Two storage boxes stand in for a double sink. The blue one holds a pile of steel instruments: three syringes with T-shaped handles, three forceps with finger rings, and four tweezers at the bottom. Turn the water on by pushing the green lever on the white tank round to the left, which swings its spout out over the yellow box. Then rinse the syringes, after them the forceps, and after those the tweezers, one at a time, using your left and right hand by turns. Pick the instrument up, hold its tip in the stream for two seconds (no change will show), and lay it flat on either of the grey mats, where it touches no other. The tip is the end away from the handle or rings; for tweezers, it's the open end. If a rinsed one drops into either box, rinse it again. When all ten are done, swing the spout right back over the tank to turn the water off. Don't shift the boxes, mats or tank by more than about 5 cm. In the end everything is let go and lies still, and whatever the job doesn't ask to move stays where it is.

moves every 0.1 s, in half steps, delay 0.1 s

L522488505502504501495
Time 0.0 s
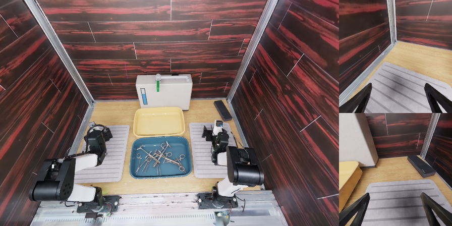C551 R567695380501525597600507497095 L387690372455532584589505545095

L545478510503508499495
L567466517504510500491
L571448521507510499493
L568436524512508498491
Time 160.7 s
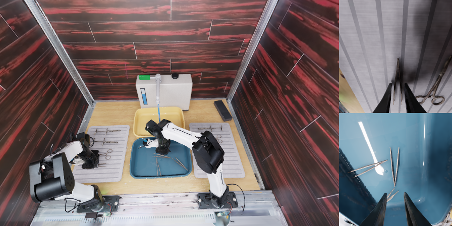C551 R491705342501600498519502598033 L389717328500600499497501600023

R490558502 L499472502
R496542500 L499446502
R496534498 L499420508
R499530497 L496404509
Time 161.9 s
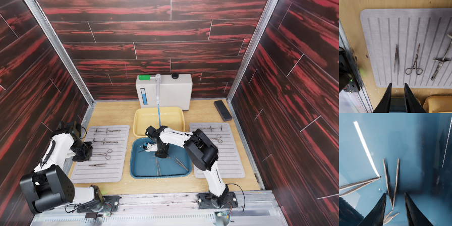C551 R489718343500600498520502598034 L389693328500600499497501600023

R505514493 L500490504
R506514492 L500490506
R506514492 L500490506
R508514490 L500492506
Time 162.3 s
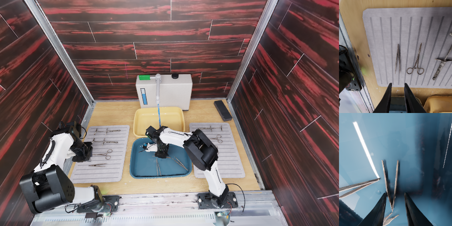C551 R489719344500600499520501598034 L389692328500600498497502600023

R506510492498500499466 L500496504
R504506495500500500466
R503504493498500499486
R505504493
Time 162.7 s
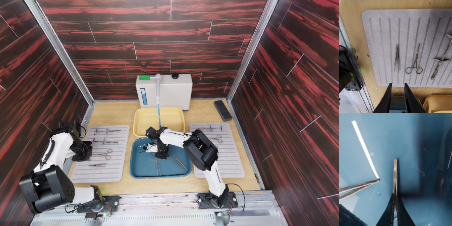C551 R489720343500600499520501598004 L389692328500600499497501600023

R505504493
R505504493
R503504493
R505504493
R505490493
R505476493
R503450493
R503424493
R499400497
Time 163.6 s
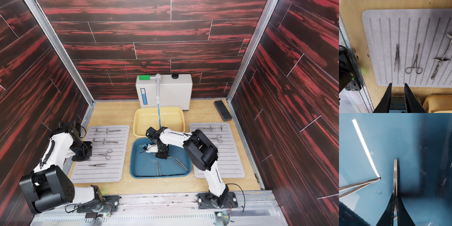C551 R490719342502600498520502598004 L389692328500600499497501600023

R497390503
R500394500
R503408497
R507430494
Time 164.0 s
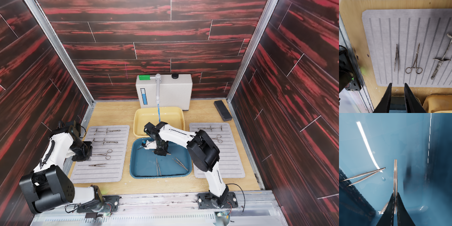C551 R489708343502600498519502598004 L389692328500600499497501600023

R504436495
R503438497
R500436500504500506497
R499438502504500506497
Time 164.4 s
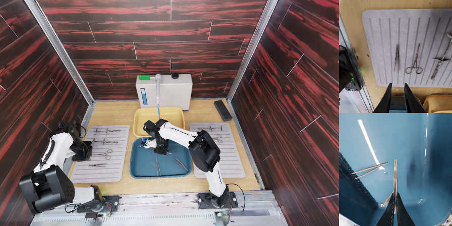C551 R490704343503600496520503598004 L389692328500600499497501600023

R500440500504500506497
R497440501504500506497
R499442502504500506497
R499446502504500506497
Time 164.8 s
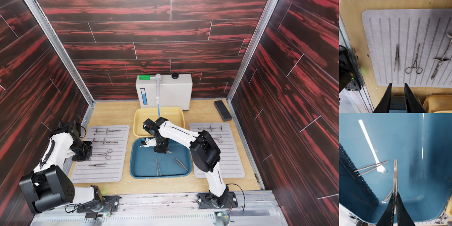C551 R490700343504600496520503598004 L389692328500600499497501600023

R500452500504500506497
R500458500504500506497
R500460500505500509497
R497460501505500509497
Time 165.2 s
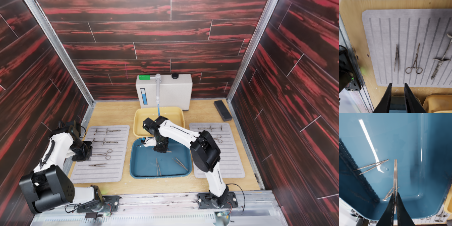C551 R490699342504600496520504598004 L389692328500600499497501600023

R497460501505500509497
R497466501504500506497
R497478501
R499492502
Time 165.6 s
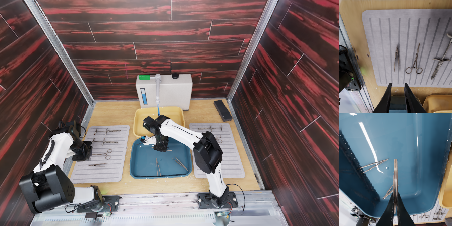C551 R490695343502600498519502598004 L389692328500600499497501600023

hold
hold
hold
hold
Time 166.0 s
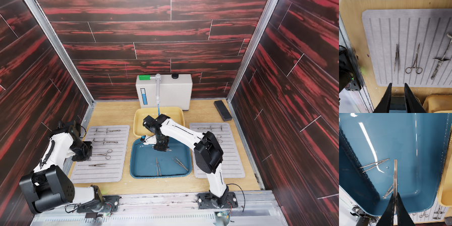C551 R490694342501600498519502598004 L389692328500600499497501600023

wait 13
R506502526514500497497 L520498500500518500500
R512500555530500495497 L539498501500534500500
R518498581545498491497 L556498502500546500500
R524496597553498488497 L560502497498550499500
R532492605557498487497 L560506493494552498500
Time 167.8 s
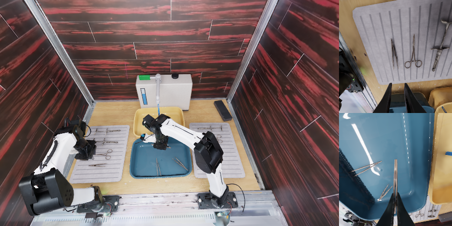C551 R489694348502600509519491598004 L395690330499600502513498599023

R532488609560498486497 L559508488492552499500
R531480611564498488497 L560510486492554499500
R529472612566498489497 L561508484492554499500
R528466614567498489497 L559508484491552501500
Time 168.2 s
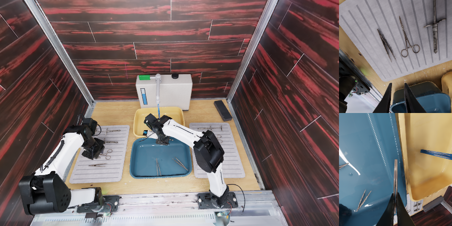C551 R493696360507596529517471594004 L403690331500600503537498593023

R526462613567498489497 L557508483491552501500
R519462588555500493497 L537508483491536501500
R516460581552500494497 L531508487491532501500
R515458573550500495497 L529508488491530501500
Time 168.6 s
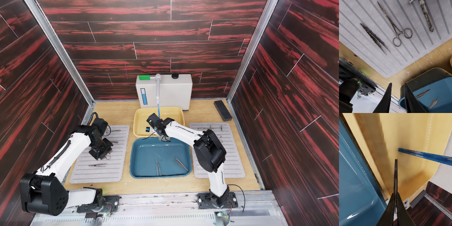C551 R497697373512585551513448584004 L413690331500600502560498580023

R518460571545500495497 L533506490493532501500
R518460560541502496497 L525506491493524501500
R515458552536502498497 L522506494493520501500
R512462544534502497497 L518508494491518501500
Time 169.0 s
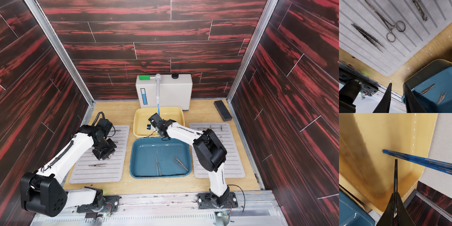C551 R498696382513575565510434574004 L417689331501600503571498570023

R514464539529504497497 L518508494491518501500
R516466535528504496497 L516508494490518502500
R516470533527504498497 L516508494492516503500
R518474529525504497497 L516508494493516501500
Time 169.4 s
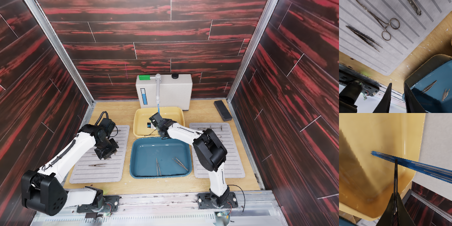C551 R498694387513569571509427568004 L420689331501600502577498564023

R518476529523504497497 L514508493493516501500
R515474526522506499497 L509508495492512503500
R514474519518506499497 L507508494492508503500
R512480512513506499497 L502510494492504503500
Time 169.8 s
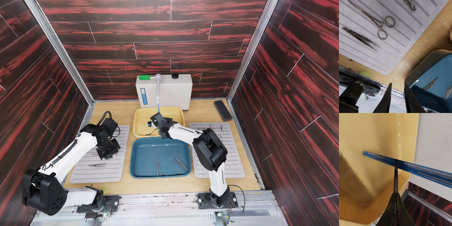C551 R498693390513565575507424564004 L422689331501600502581498559023

R514484508512506498497 L500510494492504503500
R514484508512506498497 L499510493492502503500
R514484508512506498497 L499510493492502503500
R512486507509504499497 L499508493493502501500
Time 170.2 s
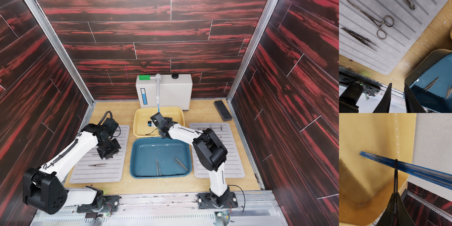C551 R499693390513563576508422563004 L422689331501600502581498558023

R508486506506504500497 L500504496
R504486502 L500502496
R500488500
R498490499
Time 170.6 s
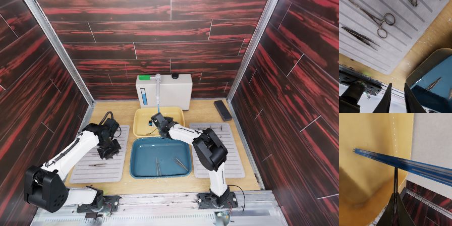C551 R500692391516560578508420560004 L422690331500600499582501558023

R498494499
hold
hold
hold
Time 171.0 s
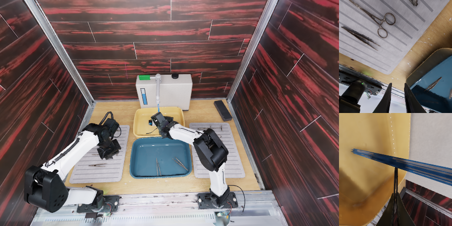C551 R500691391515560579509420559004 L422690331500600499582501558023

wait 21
R520500484494498500497
R539502469487498501497
R559504453482496501497
R570508447478496501497
R572514443474496500497
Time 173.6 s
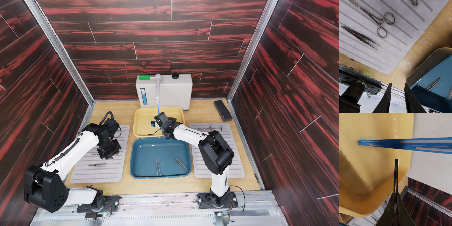C551 R504690388514563576509423563004 L422690330500600499582501558023

R568522442470494498497
R569526438468492498497
R568528435468490498497
R569528434469490496497
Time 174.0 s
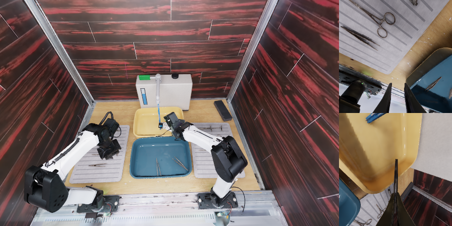C551 R517689380512572568512431571004 L422690330500600499582501558023

R567528435469490496497
R567528435467488497497
R567528433467488497497
R566530430467488497497
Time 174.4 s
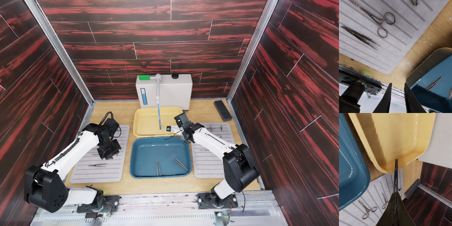C551 R528689372510580560512440579004 L422690330500600499582501558023

R565530428465486496497
R563530427464486498497 L525502497500506500500
R565530428464486498497 L548502494500510500500
R564532425464486498497 L570504493500514500500
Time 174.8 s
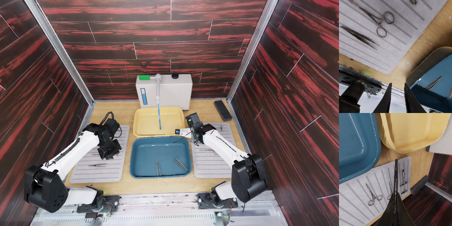C551 R538689365509585551512448585004 L423690330500600499582501557023

R562532424464484498497 L576506495502512501500
R560532423463484500497 L580504501503510499500
R559532423463484500497 L581502504505508498500
R557534422461482501497 L582502506505508498500
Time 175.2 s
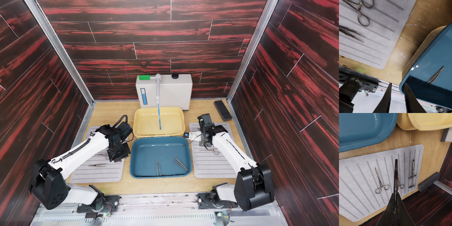C551 R550690357508591541511458590004 L435692327499600496589503546023

R556536419460482503497 L583504504505508498500
R553544420460482503497 L585504505503508497500
R549552421459480504497 L585506503503508497500
R541564424459480504497 L585506503503510497500
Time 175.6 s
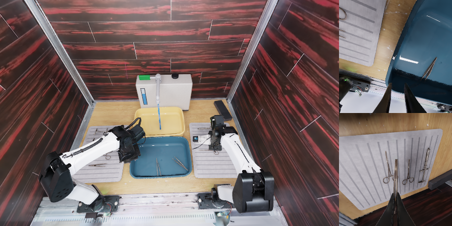C551 R563693348507596528510472595004 L449693326499600497593502537023

R537572429460480507497 L584508501503510497500
R531584437460480507497 L584510501503510497500
R527590440462482508497 L585510499503510497500
R519584449466482508497 L582512500503510497500
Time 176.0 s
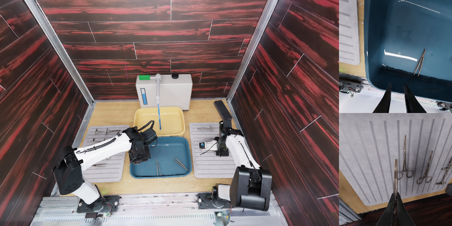C551 R570700341506599515508484598004 L460695325498600497595502530023

R514572462473484508497 L576512500503510497500
R507556473480486507497 L560510501503506497500
R501546477484488506497 L550508504501506498500
R495538476487490505497 L544504503
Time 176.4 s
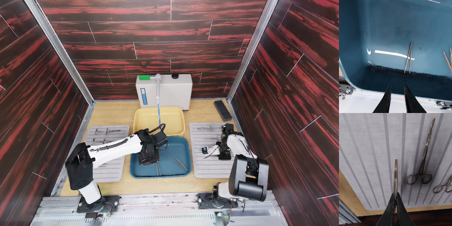C551 R575709337504600504504496600004 L472697323499600498597502522023

R492534477489492506497 L540504504501504498500
R492532477489494506497 L533506499
R493530475486494507497 L529506499500504500500
R493526475486494507497 L522504500
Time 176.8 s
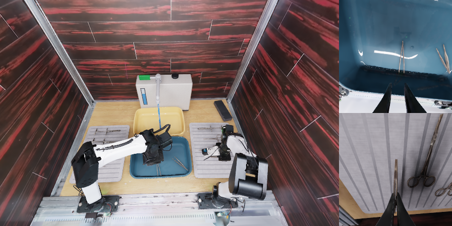C551 R575712337504600504502496600004 L477697323499600498598501519023

R491530475486494507497 L514502502
R489534474486494507497 L508502501
R490538472486496507497 L507502503
R490536472486496507497 L508502501
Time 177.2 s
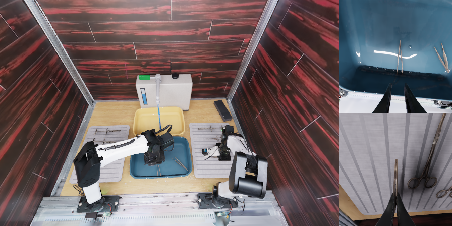C551 R576714337504600504502496600004 L479698323499600498598501518023

R489530474489496506497 L506502500
R490524476489496506497 L504502500
R489522476489494506497
R489520476486494507497
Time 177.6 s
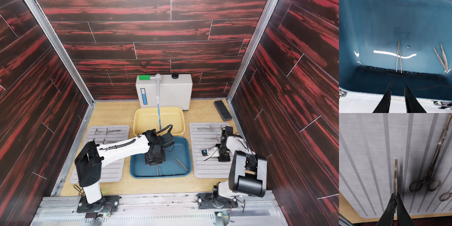C551 R576715337504600504502496600004 L479698323499600498598501518023

R489520474486496507497
R490520472486496507497
R489516474489496506497
R493510480491496505497
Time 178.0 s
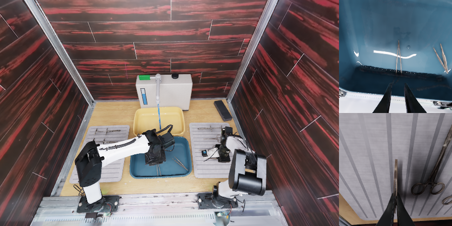C551 R575717336504600502502498600004 L480698323499600498598501518023

R495504487494498504497
R497502492
R498500495
hold
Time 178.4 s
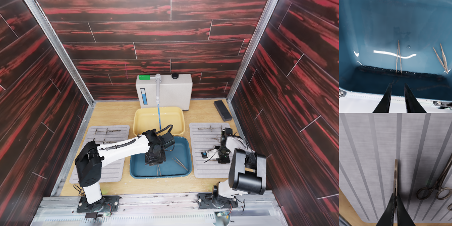C551 R574718334501600499500501600004 L480698323499600498598501518023

hold
hold
hold
hold
R501500503501500498521 L501524509500498500507
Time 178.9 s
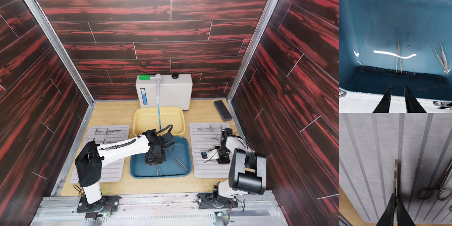C551 R574718334501600498500502600004 L480698323499600498598501518023

R502500501501500498521 L499550517501498498507
R502500501501500498516 L498570521500498500508
L494580519499498502505
R501486503 L494570519
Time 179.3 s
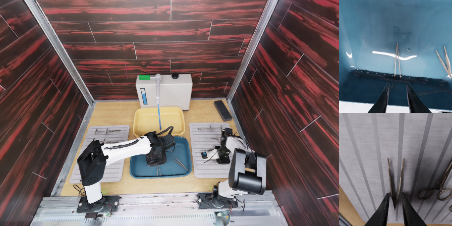C551 R574718334501600498500502600023 L481703324499600498598501518032

R502472501 L496558516
R501444503 L495542511
R503418508 L494534508
R502398510 L491528507
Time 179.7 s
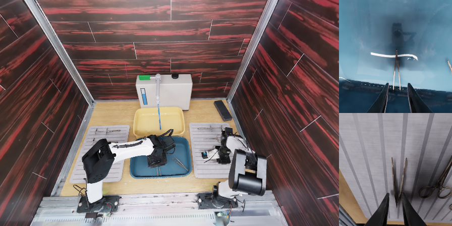C551 R574715333501600497500503600023 L481712326499600498598501520034

R503396499 L488528503
R500414489 L486526503
R498424484 L486528503
R498426484 L486528503
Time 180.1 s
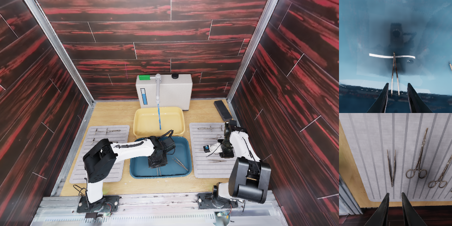C551 R575700336501600500500500600023 L482715326500600499598500520034

R498444488 L484530502
R499462493 L484532502
R499482491 L484526502
R502486496 L484518502
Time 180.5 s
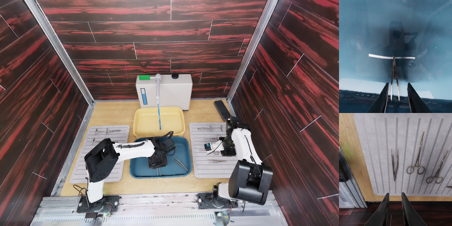C551 R574694334501600498500502600023 L482717326500600499598500520034

R502486501 L484512502
R503486503 L484512502
R502486505 L482512501
R504490506 L482512501
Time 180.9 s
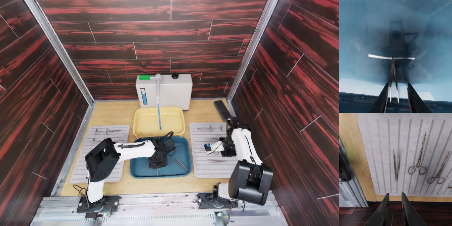C551 R574693334501600497500503600023 L482718326500600499598500519034

R503494503 L485508500499500502465
L493504501500500500465
L492502499499500502487
L491504496
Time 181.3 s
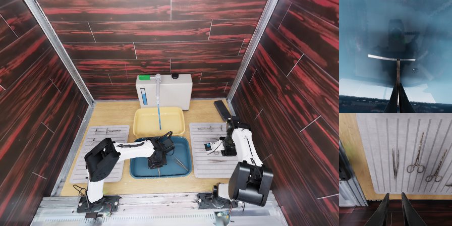C551 R574692334501600498500502600023 L481719327501600499598499520004

L491504496
L491502496
L491502496
L491502496
L491488496
L491474496
L491448496
L491422496
L503398503
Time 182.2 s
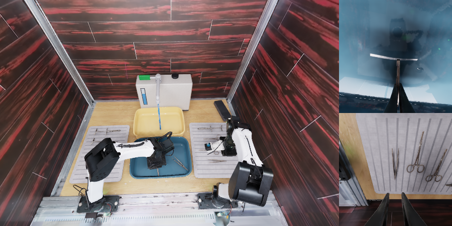C551 R575692334502600498500502600023 L479719326499600497598502519004

L510388507505500493496
L508394506505500493496
L504410502504500495496
L502430501
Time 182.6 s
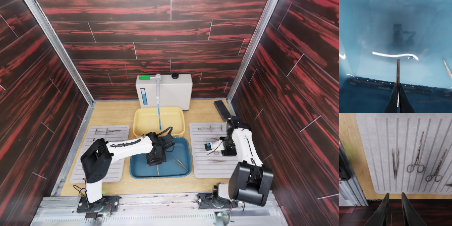C551 R575692334502600498500502600023 L480707326498600497598503520004

L502438501
L506438502504500495496
L509438504505500493496
L510438507506500492496
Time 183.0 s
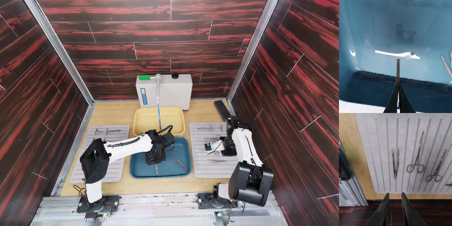C551 R575692334502600498500502600023 L479704326495600496598505520004

L509440504506500492496
L507442503506500492496
L509440504507500490496
L509444504507500490496
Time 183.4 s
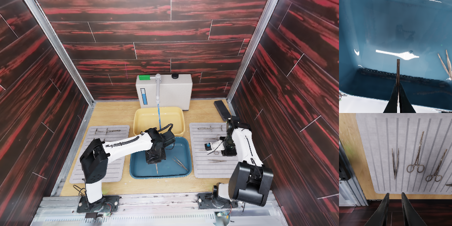C551 R575692334502600498500502600023 L479700326495600495598506519004

L511450505507500490496
L511454505507500490496
L510458507507500490496
L513458505507500490496
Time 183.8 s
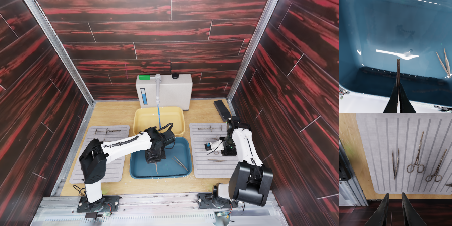C551 R575692334502600498500502600023 L478699326495600495598506519004

L512458507508500490496
L511464505507500490496
L506478502505500493496
L503494499
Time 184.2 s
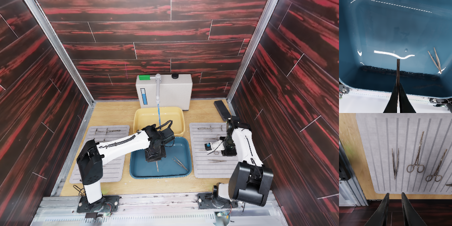C551 R575692334502600498500502600023 L480694327499600498598501519004

hold
L502504501
L502504501
L500504500
L500504500
L501504503
L499504502
L500504500
L500504500
L502504501
L499504502
L499504502
L500504500
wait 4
R483500499499514502500 L489500526499486497496
R468500499499530502500 L477498549500472496496
R453498498499542502500 L466494570499458493496
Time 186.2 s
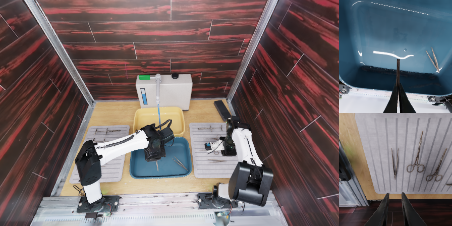C551 R575692334502600498501502600023 L480693327500600499598500520004

R447498497499548502500 L465490578500452489496
R447498493499554502500 L469488578499452487496
R446498490499556502500 L474486576500452485496
R446498488498558504500 L480488578500452485496
